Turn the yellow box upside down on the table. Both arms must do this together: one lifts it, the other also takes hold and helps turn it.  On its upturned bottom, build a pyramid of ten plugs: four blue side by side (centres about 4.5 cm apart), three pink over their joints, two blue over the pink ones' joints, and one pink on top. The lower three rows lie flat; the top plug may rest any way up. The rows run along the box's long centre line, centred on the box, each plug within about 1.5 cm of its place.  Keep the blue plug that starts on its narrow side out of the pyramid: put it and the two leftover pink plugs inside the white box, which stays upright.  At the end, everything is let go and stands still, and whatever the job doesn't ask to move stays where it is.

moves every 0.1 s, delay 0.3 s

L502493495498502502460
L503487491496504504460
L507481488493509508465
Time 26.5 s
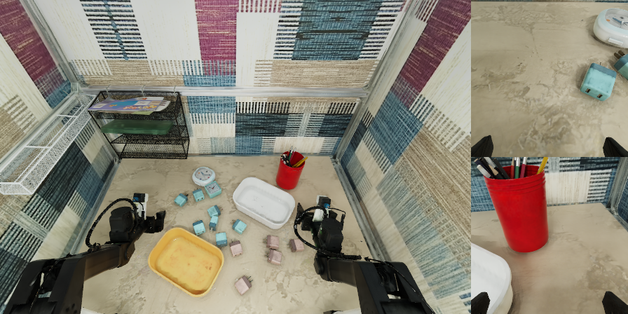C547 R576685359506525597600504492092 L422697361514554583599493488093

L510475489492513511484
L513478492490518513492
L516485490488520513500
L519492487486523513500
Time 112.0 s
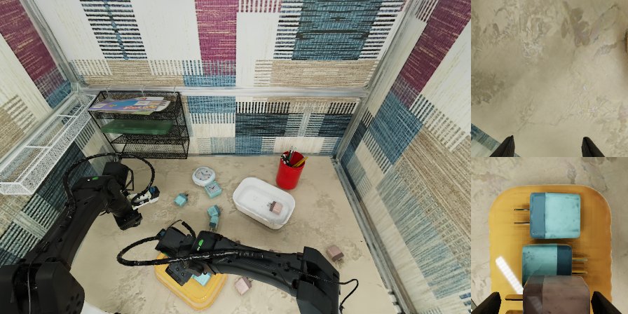C547 R462684310466591523556500583074 L414677343498598518559516421057

R512468514495519499500
R515485522494524497500
R520502532493528494500
R522514538493529492500
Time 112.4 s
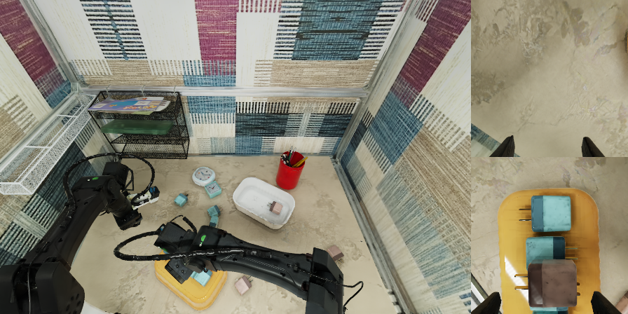C547 R464675310466591524559501581074 L414677343498598518559516421057

R523522539493530492500
R524521538494529493500
R522519538495529494500
R521518538496529495500
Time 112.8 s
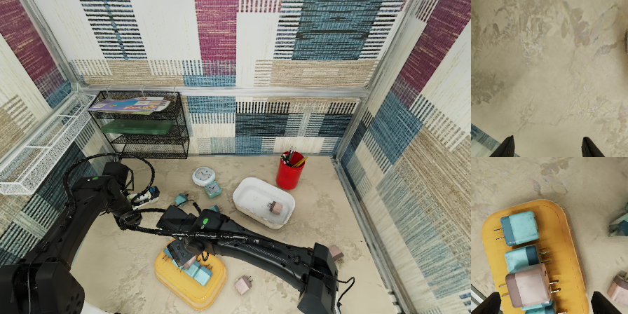C547 R468672320474593526579505561074 L414677343498598518559516421057

R521522539497530495500
R522525538496530495500
R522528538497530495500
R521529538497529495500
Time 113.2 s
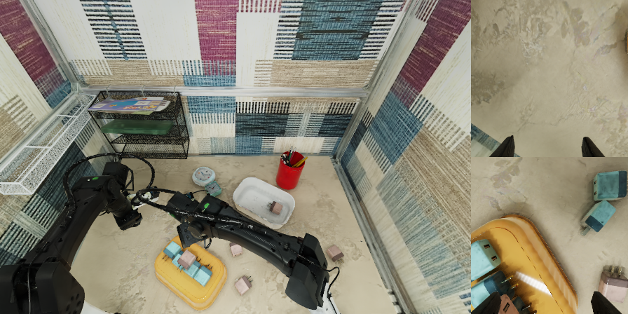C547 R473676330482594528591505540074 L414677343498598518559516421057

R517523527498522495500
R515522524498519496500
R515520520499518496500
R513519520499517496500
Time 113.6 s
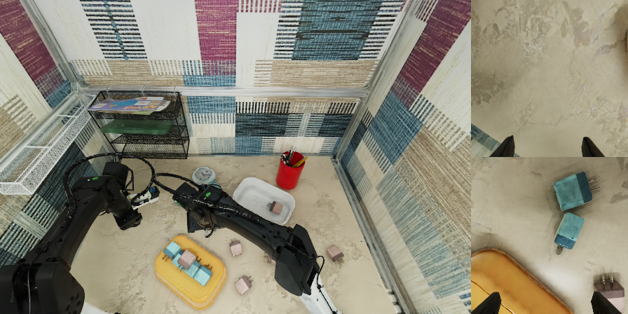C547 R478683342492596529599504514074 L414677343498598518559516421057

R514519519499516495500
R511519515499514495500
R509518510499513495500
R507516507499511495500
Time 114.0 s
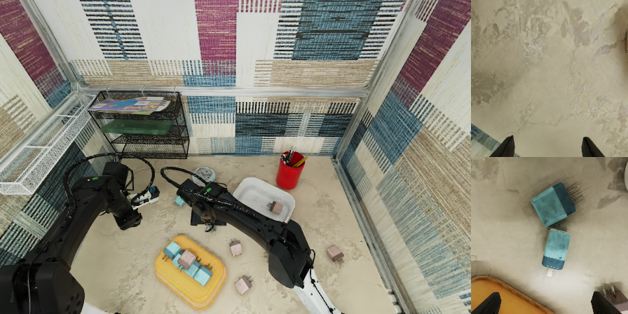C547 R480688347497596528600504498074 L414677343498598518559516421057

R507516506499511495500
R508515506499510495500
R508516506499510494500
R508515506499510494500
